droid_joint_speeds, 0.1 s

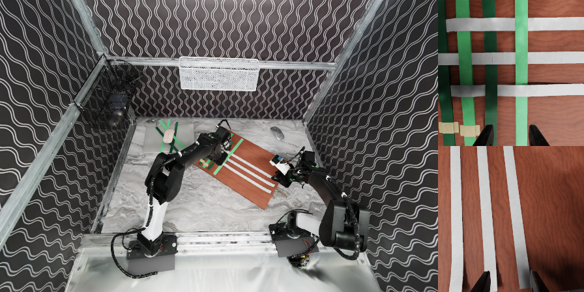R joints -16 65 33 -35 -29 -52, 245 -288 72, 45 38 -81, 66 -75 2, 35. L joints -41 120 96 -47 0 1, 364 -11 76, 25 -22 -94, -67 -74 -1, 32. Camera -142 83 885, 59 -11 -80, -12 -99 4

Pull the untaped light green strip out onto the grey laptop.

[0.00, 0.02, 0.00, -0.05, -0.02, -0.09, 0.64, -0.03, 0.07, 0.11, -0.07, -0.02, 0.01, 0.66]
